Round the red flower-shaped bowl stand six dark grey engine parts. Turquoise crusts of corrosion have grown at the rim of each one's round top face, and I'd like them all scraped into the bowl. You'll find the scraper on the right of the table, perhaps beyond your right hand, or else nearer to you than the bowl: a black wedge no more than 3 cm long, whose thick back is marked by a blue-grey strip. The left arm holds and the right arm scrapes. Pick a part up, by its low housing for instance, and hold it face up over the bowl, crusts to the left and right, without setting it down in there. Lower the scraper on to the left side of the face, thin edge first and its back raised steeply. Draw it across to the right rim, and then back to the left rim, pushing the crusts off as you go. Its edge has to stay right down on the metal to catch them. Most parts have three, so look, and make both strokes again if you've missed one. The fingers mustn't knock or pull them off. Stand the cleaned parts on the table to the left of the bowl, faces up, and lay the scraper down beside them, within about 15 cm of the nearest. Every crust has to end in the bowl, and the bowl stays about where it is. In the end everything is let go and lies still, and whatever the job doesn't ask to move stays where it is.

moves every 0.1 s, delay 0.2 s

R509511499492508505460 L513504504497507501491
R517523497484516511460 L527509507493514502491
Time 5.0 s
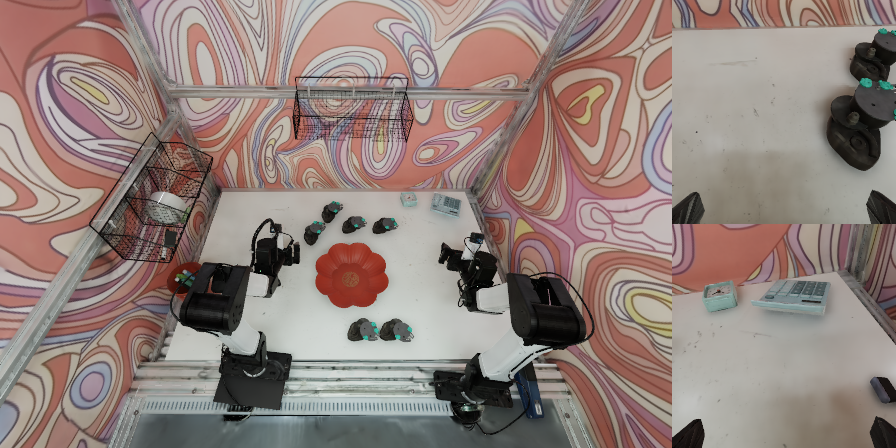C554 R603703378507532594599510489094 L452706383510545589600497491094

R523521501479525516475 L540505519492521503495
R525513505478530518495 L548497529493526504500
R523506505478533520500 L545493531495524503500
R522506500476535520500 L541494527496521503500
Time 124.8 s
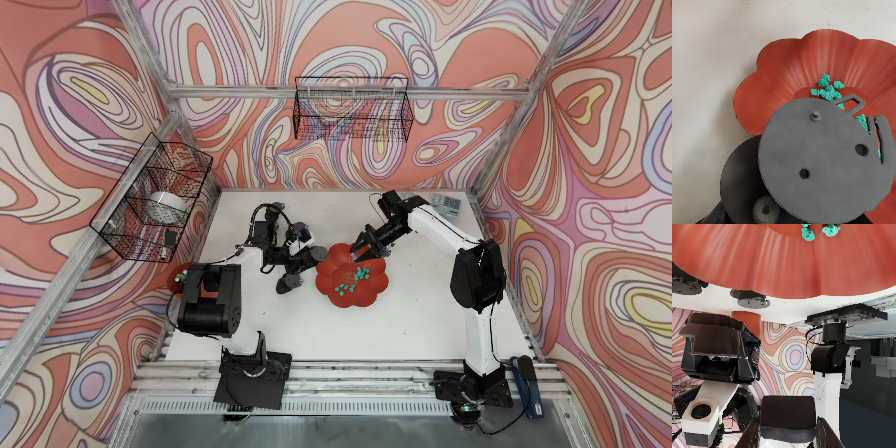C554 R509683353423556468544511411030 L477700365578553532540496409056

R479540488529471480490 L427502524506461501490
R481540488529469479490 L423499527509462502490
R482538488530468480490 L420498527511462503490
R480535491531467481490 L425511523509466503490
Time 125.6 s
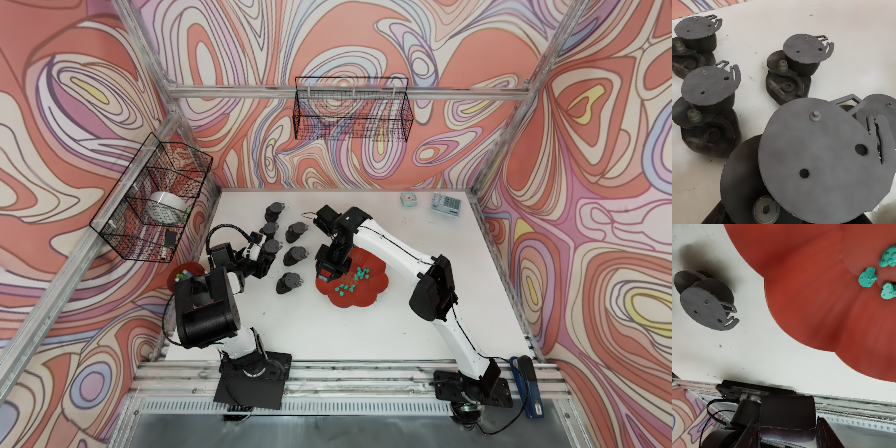C554 R486694340464591479591529471030 L436711373538551577590500456056

R474537493534467486490 L486517508504494502490
R475546494531468486490 L489508507504496501490
R476553496528470486490 L492504505503497500490
R485557504520478487490 L492501504502497500490
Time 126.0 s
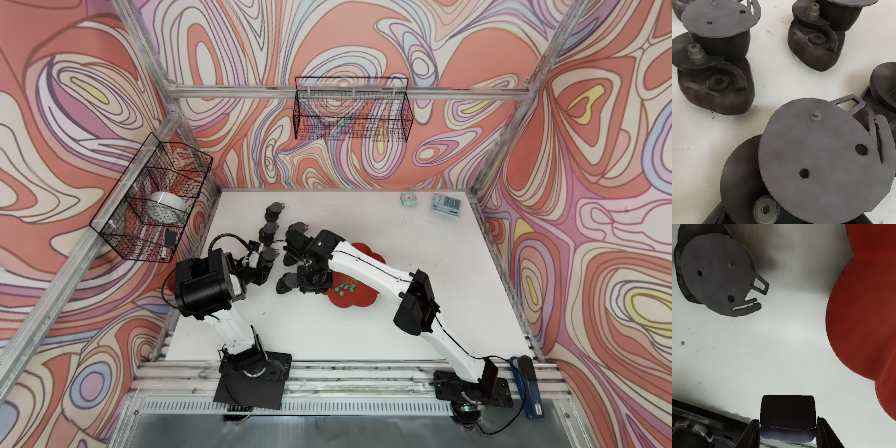C554 R477702331480598498597520512030 L433721372534554577592497462056

R493558511515486488490 L493501504502497500490
R499547514509492491490 L493501503502497500490
R502538515507497493490 L493501503502497500490
R503528513505498495490 L493502503
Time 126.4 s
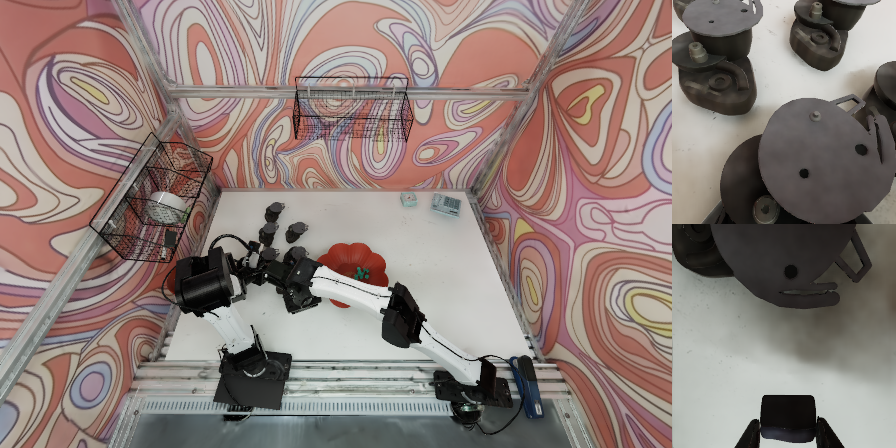C554 R471716327489599510593506537030 L433722373533553578592498462056

R503523511504499496490 L493502502
R504520510503500496490 L494502502
R503518509503500496490 L496500502
R503517509503500496490 L498500501
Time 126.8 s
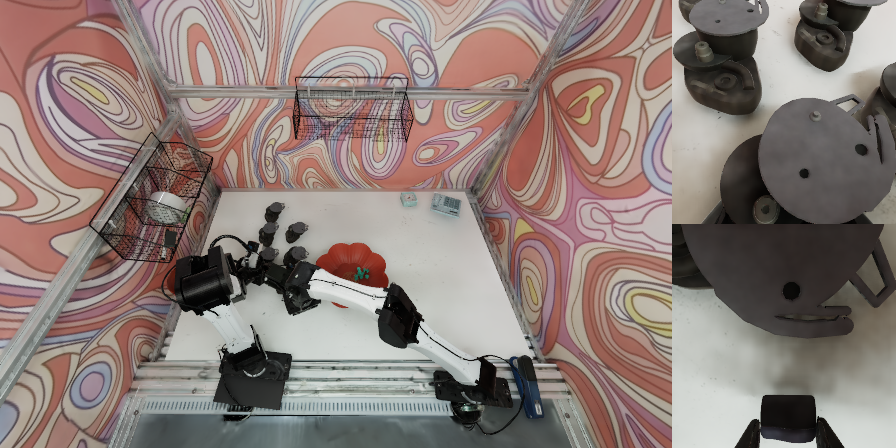C554 R471720328491599512592503539030 L432722373533552579593498463056

R504517509502500496490
R503514507502500497490
R501506506
R499499505
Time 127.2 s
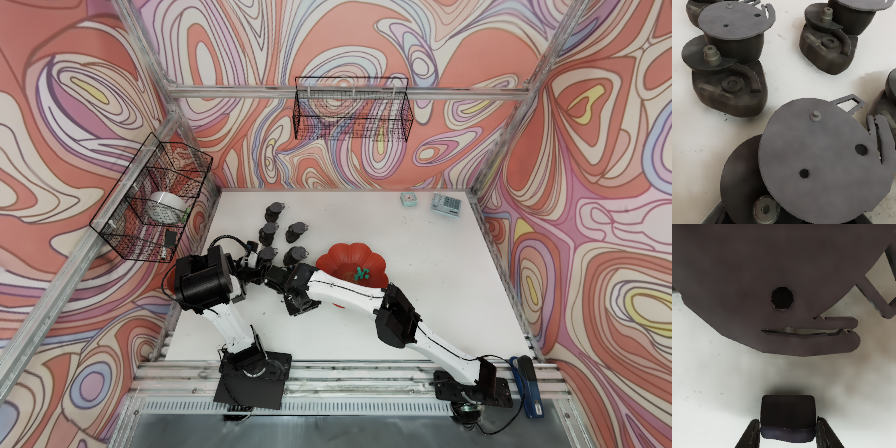C554 R472723329494599513592500540030 L432722374532551580593498464056

R499499504
R499499502
hold
hold
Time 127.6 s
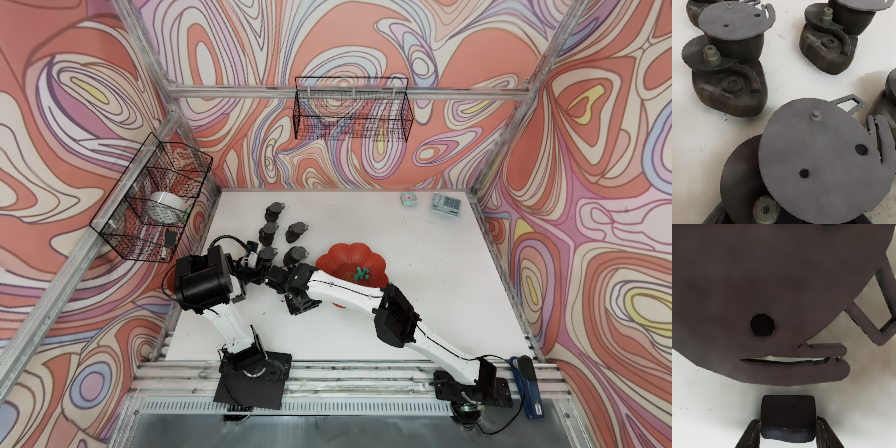C554 R472724331495599515592499539030 L432722374532551580593498464056

R500500498
R501501498
R501501498
R501501497
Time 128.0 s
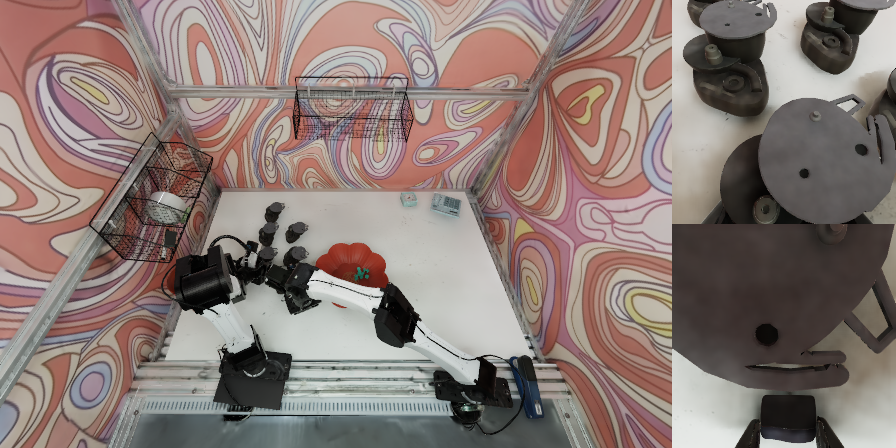C554 R472724331494599515592500539030 L431722374531551580593498464056

R501501497
R501501498
R502501499
R501501499499500499521 L500501500499500500531
R501500499499500499521 L500501500499500500531
R502489498499500500519 L503498488495501497526
R503477498 L505495475490502495500
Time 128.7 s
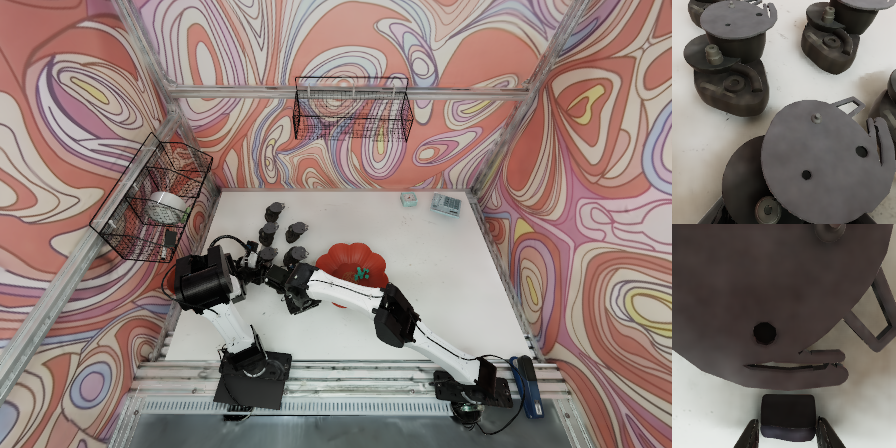C554 R472724331495599515592499539040 L431722374531551580593499464072

R505457497501500503500 L502474471492502496500
R505438496502500505500 L500459469495502497500
R508433495502500506500 L500458474497502498500
R510431495502500506500 L500463481497502498500
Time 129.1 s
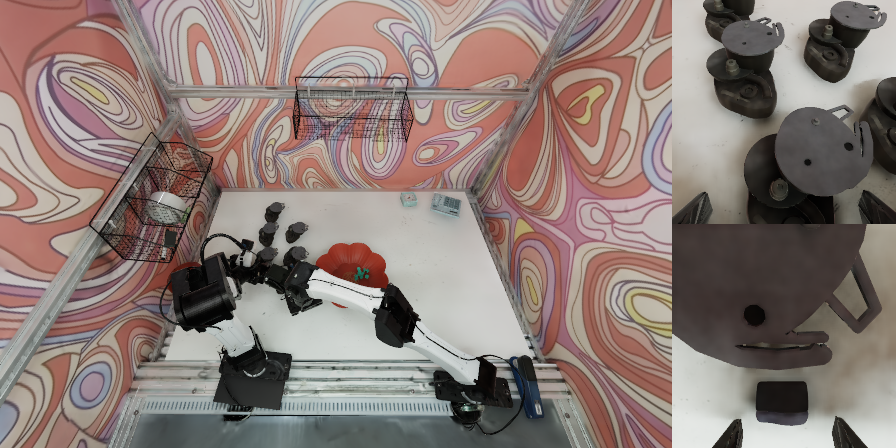C554 R474721330497599514592498539050 L429713370530550581594499466085

R507447497502500505500 L505485486494503496500
R505465497501500504500 L508500488492503495500
R502480499 L509509490492503495500
R501484499 L507507493494502496500
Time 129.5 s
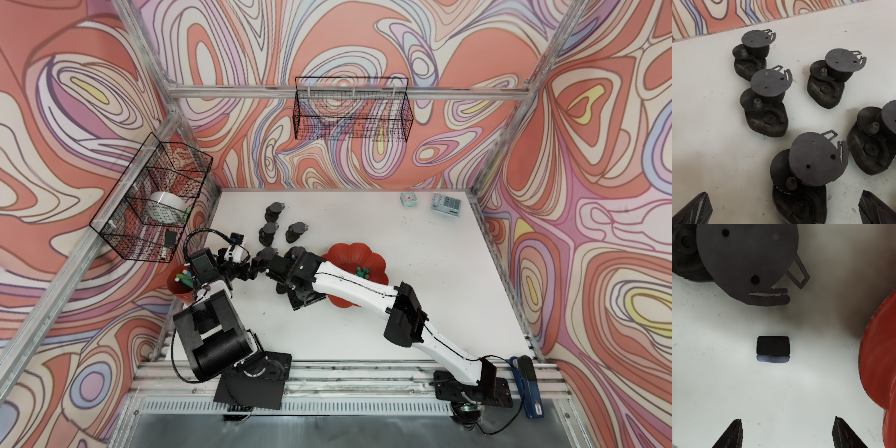C554 R476707329494599515592500539050 L426699367528547583594503466085

R501484499501500503500 L505504495496502498500
R500484499501500503500 L504502496497502498500
R500484500501500503500 L503501497498501499500
R498487500501500503500 L502500499
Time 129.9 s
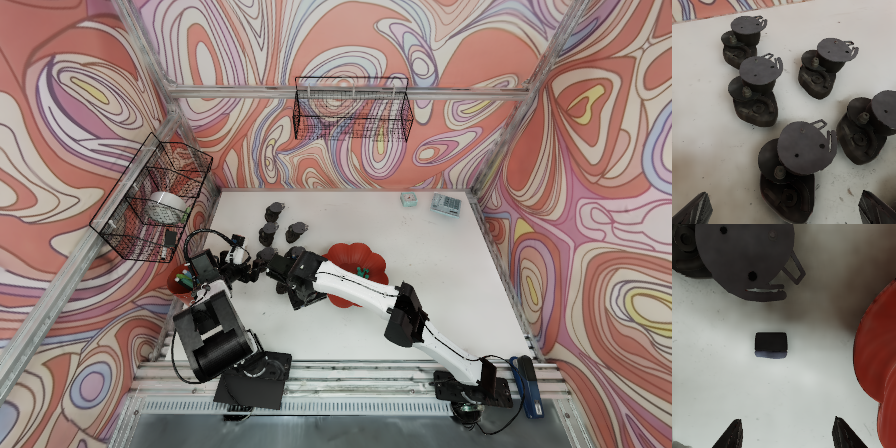C554 R477706329494599515592499539050 L428701365531550581594499465085

R499493500
R499497500
L500498501
L500498501
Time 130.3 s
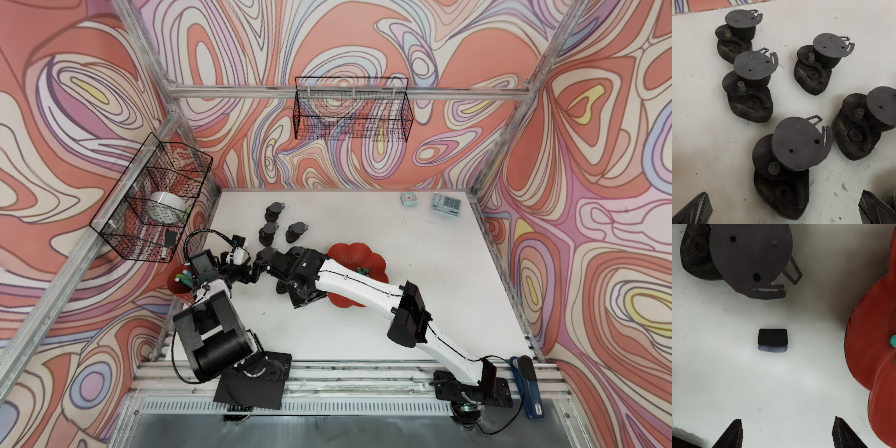C554 R477703329492598516592501539050 L428702365532552580593497465085

hold
hold
hold
hold
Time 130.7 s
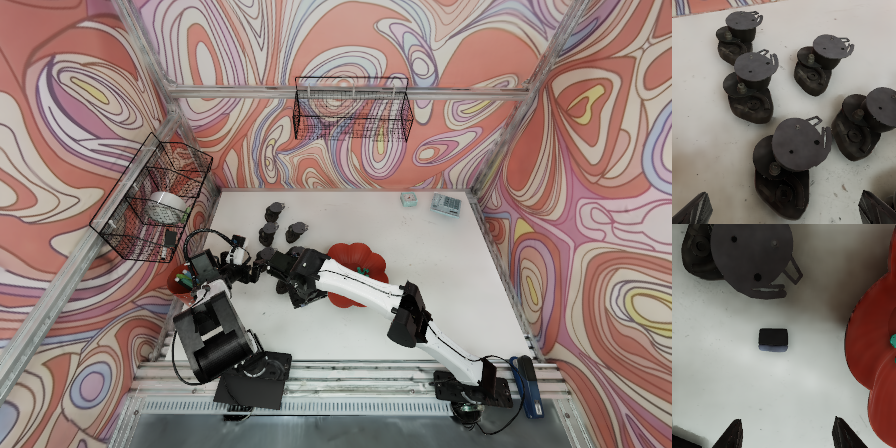C554 R477703329492598516592501539050 L428701365532551580593498464085

hold
hold
hold
hold
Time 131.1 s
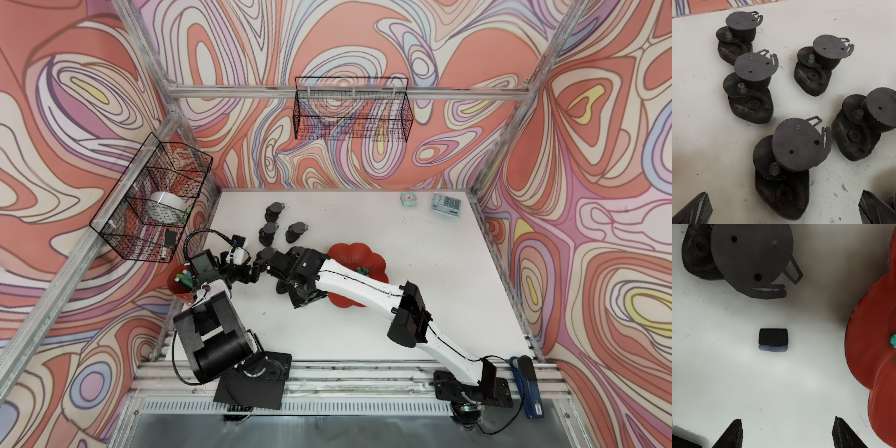C554 R477703329492598516592501539050 L428701365532551580593498464085

hold
hold
hold
hold
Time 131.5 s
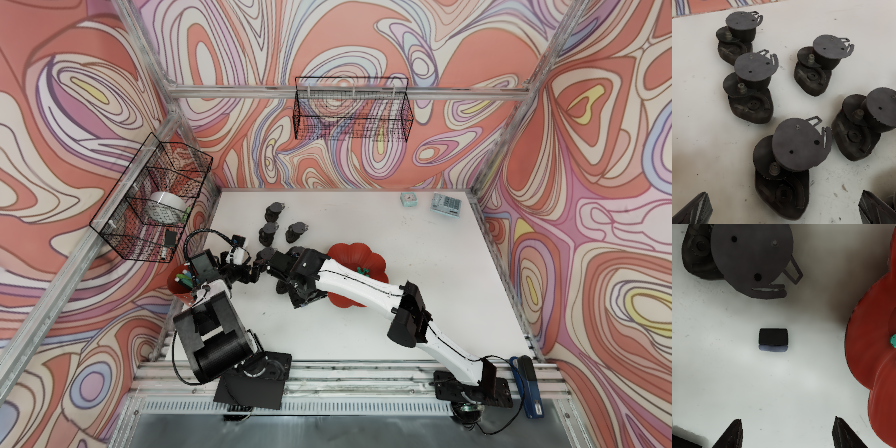C554 R477703329492598516592501539050 L428701365532551580593498464085

hold
hold
hold
hold
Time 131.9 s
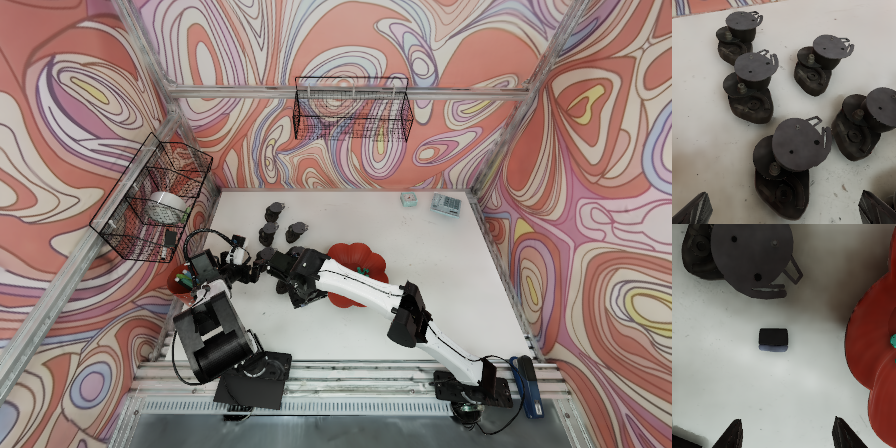C554 R477703329492598516592501539050 L428701365532551580593498464085

done
